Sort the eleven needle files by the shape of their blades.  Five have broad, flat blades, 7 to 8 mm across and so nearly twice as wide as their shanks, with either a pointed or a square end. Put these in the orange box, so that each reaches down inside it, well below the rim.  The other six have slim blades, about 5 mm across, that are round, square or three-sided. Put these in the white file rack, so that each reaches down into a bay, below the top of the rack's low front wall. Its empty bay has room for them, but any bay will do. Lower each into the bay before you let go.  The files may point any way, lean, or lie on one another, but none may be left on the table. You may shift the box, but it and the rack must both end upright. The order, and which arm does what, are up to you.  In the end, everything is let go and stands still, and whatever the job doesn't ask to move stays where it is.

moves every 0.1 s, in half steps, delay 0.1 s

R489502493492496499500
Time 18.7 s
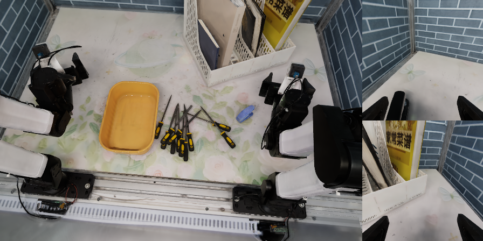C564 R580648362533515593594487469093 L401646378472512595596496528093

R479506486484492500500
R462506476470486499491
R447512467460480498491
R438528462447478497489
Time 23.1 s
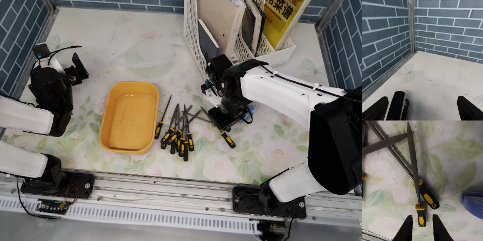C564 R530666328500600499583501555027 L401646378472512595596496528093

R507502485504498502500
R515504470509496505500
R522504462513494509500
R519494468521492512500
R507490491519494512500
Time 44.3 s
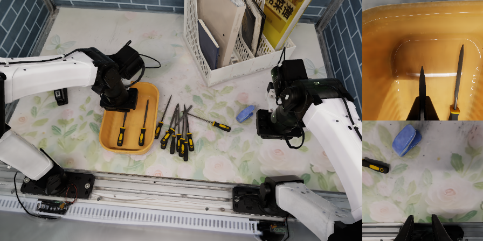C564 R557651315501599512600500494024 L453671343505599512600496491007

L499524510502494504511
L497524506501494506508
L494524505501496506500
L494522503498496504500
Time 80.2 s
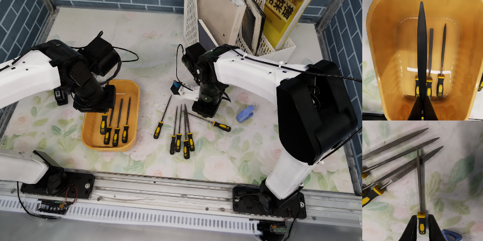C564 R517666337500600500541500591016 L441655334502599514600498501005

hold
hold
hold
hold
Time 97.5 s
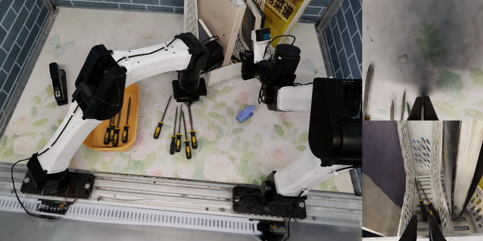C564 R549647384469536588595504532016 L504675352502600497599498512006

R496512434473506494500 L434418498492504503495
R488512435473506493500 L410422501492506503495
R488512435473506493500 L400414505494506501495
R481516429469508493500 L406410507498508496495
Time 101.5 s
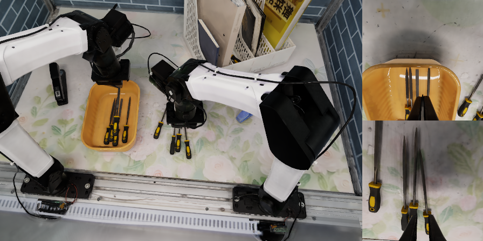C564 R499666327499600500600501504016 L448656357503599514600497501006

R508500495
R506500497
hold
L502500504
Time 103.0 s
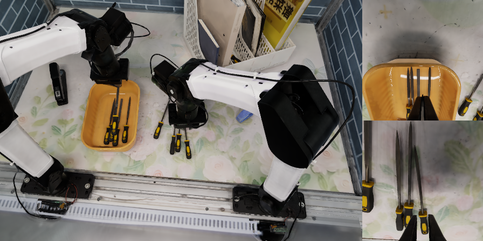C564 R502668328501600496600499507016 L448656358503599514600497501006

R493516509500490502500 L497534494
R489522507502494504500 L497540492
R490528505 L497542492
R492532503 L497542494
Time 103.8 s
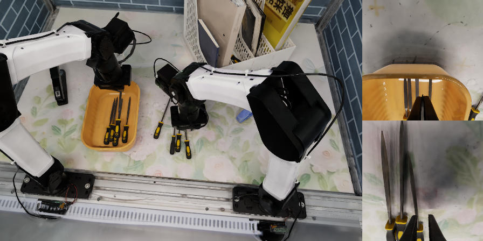C564 R503673328501600496600499509016 L448664358503599514600497501006

R490518505 L497528492
R492518505 L497530492
R492518503 L497530492
R492516505 L497526492498500502514
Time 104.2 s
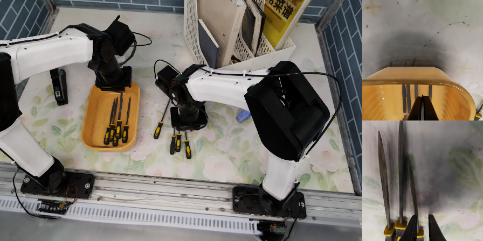C564 R503675328501600496600499509016 L448666358503599514600497501006

R492514505 L495520490498500502512
R492514503 L495516490498500502509
R492514503 L495516488
R494514503 L495514488
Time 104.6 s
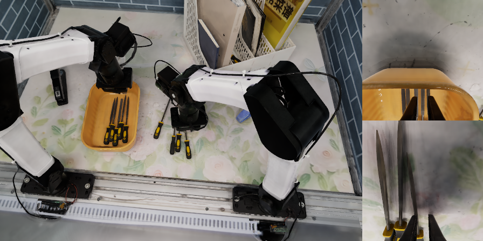C564 R503675328501600496600499509016 L448667358503599514600497501017

R494514503 L495514488
R494514503 L495510490
R494514503 L498506496
R494512503
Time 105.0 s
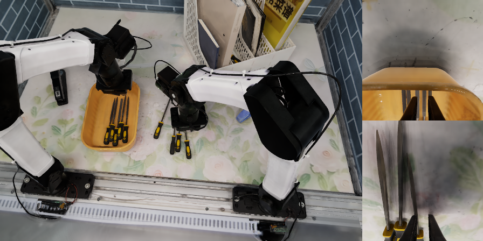C564 R503675328501600496600499510016 L448668357502599513600498501017

R494512503
R494512503
R494512503
R494512503
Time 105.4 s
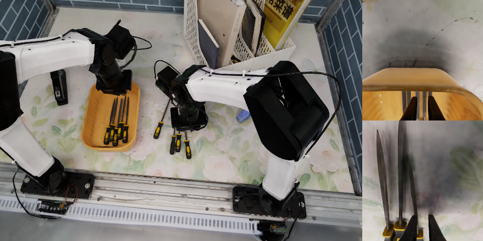C564 R503675328501600496600499510016 L448668357502599514600498501017

R494512503
R494512503
R494492503
R494474505
R494474505
R492474505
R488478503
R486480499
R486482499
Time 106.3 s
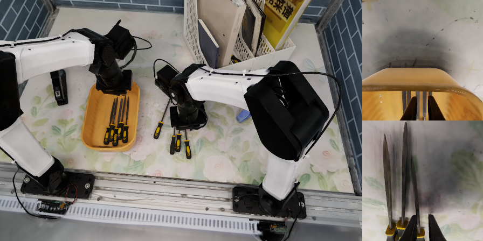C564 R502674329501600496599500511016 L448668357502599514600498501017

R490486501
R494486501
R496486502
R494484503
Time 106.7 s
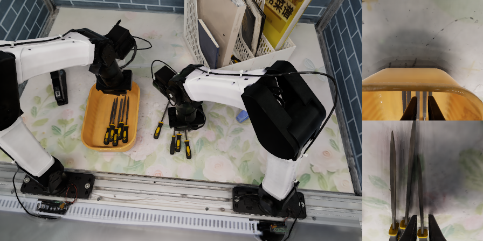C564 R501675328501600496599500511016 L448668357502599514600498501017

R494482503
R494482503
R494482503
R496484502
R498488502
R500492500
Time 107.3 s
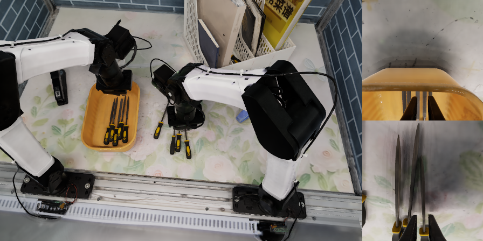C564 R500674329500600496599500511016 L448668357502599513600498501017

R500494500
R500494500
R500496500
R498496502
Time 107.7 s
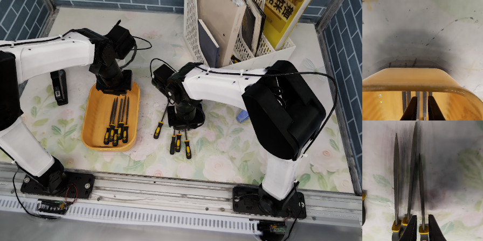C564 R500673328501600495599499511016 L448668357502599513600498501017

R498496502
R498496502
R498496502
R498496502
R498496502
R498496502
R498496502
R500498502
R504500502
R504504502
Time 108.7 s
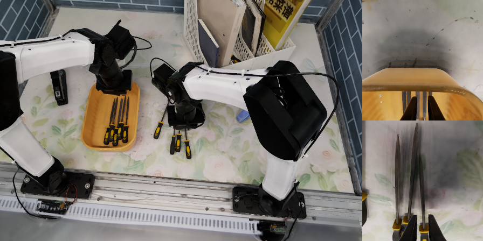C564 R500673329500600496599500511016 L448668357502599513600498501017

R504508502
R504512500
R504516500
R506520499
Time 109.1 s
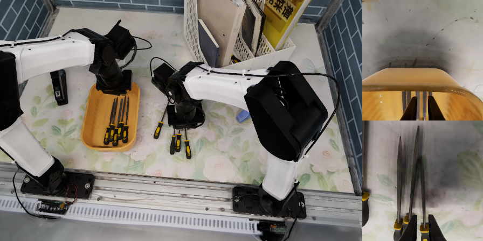C564 R500672329500600497599501511016 L448668357502599513600498501017

R508524497
R510526495
R510528495
R510528495
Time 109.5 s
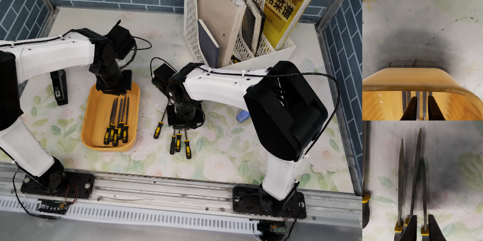C564 R500673329499600498599501511016 L448668357502599513600498501017

R510528495
R509526493496500496500
R511526493495500494500
R511524493495500494500
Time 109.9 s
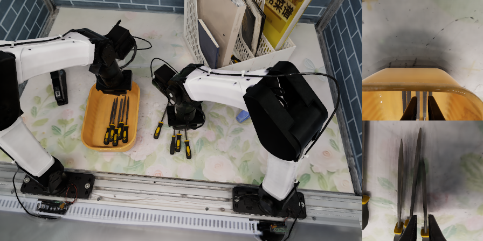C564 R499674329498600498599502511016 L448668357502599513600498501017

R511524493493500495500
R511524493493500495500
R511524493495500494500
R511524493495500494500
R509520493496500496500
R506512497
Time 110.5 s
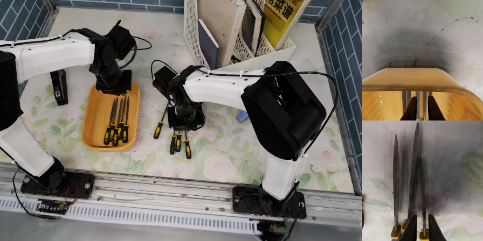C564 R500676328500600496599500511016 L448668357502599513600498501017

R502504500
hold
hold
R500500500500498500483
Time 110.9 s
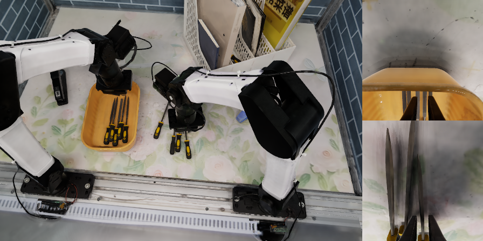C564 R501677328500600496599500511016 L448668357502599513600498501017

R500500500500498500483
R502500500500500498495
hold
hold
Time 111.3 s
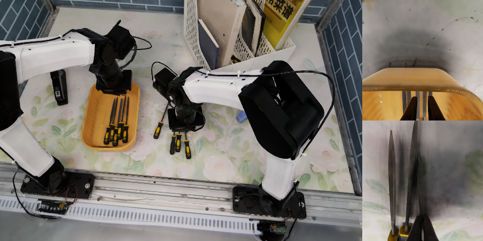C564 R500677328500600496599500511004 L448668357502599513600498501017

hold
R502470500 L500480500
R500438502 L500458500
R500422504506500501497 L490444503
R499414510515498505497 L485432511
R512416517531496509497 L461438512506500495500
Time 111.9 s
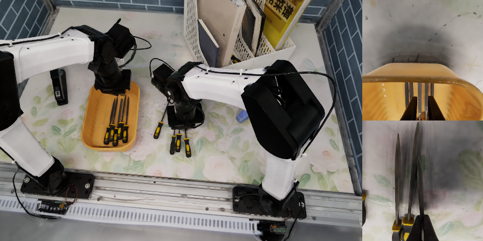C564 R500671329501600496599500511004 L446665356500599510600500501017

R519414528543496512497 L437444514506502495500
R526420540553494513497 L425448515506504495500
R529428553558494515497 L425452511506506495500
R532436567562494516497 L428456505504510496500
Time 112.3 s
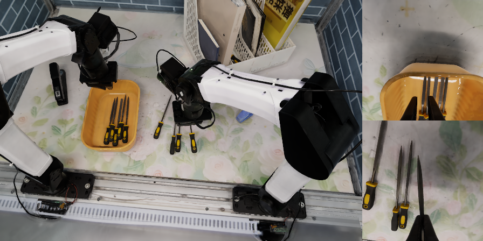C564 R505661330496599515599502514004 L435660359500599512600499506017

R533438577564494516497 L428458503504510496500
R536434583566494518497 L434462502504512496500
R532428587568494520497 L440464502504512496500
R532422587570494519497 L466470501504512496500
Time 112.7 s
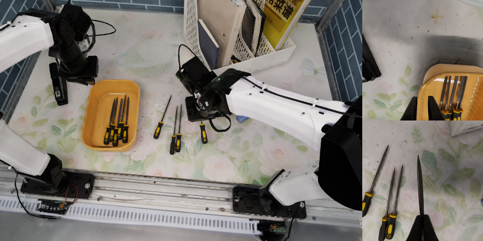C564 R514657338490592538598503517003 L422656359499599511600500506017

R532418587570492519497 L488474501506512495500
R532412585572492519497 L504476504508510495500
R532408585574492521497 L509476507508508495500
R530402582574490521497 L507476507508506495500
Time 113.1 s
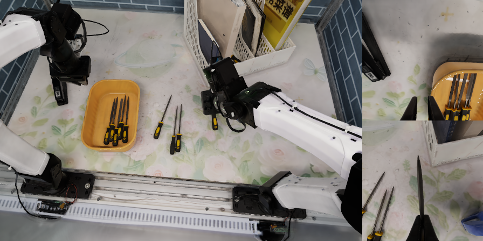C564 R523652347485578561598504519003 L419656359499600510600500503017

R525396578574488521497 L507476507508506495500
R523388576577486523497 L507476509510504495500
R521382574578486523497 L505480510508502497500
R523376572580484522497 L503488508
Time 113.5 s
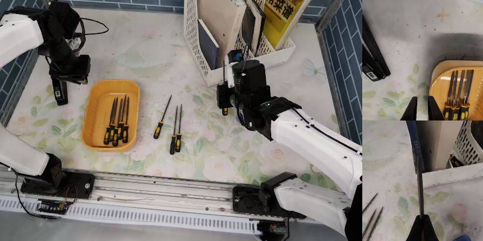C564 R532646355480559578598505521003 L420653359501599513600499501017

R523368570580484521497 L502498504
R523362572582482518497 L500502502
R523360572582482518497
R507384552565484512497
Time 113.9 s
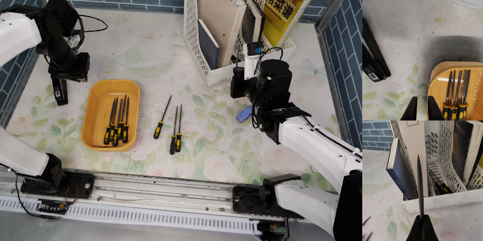C564 R540638366475535590597507525003 L420653360502599514600498501017

R507386548563484510497
R509382553563482508497
R517390569559484506497
R518388579555486505497
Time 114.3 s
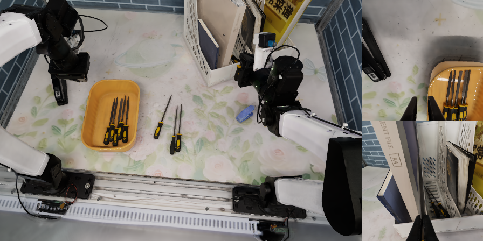C564 R545634374471520593596507529003 L420653360502599514600498501017

R504384584546486500497
R498392587538488496497
R493428579517490490497
R495466573499494488497
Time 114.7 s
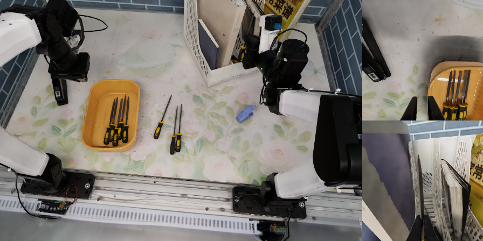C564 R546626388466510594594503533003 L420653360502599514600498501017

R495500549483496488497
R495522531473500487497
R497544514479500490497
R499554510487500493497
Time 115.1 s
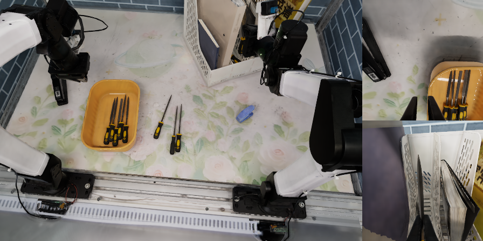C564 R546630394467524591594502534003 L420653360502599514600498501017

R495538509
R495528507
R494512505512500499497
R495506509516500500497
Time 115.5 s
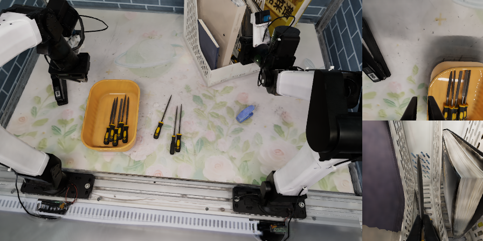C564 R547642394468533589594504533003 L420653360502599513600498501017

R493500511518500500497
R493486513520498500497
R493476513522498500497
R493470513522498500497
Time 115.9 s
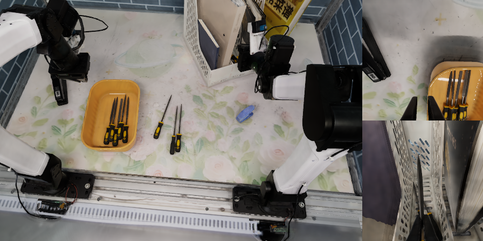C564 R547649394468534588594504533003 L420653360502599513600498501017

R493474511520498500497
R493476511520498500497
R493478511518498500497
R493476511518498500497
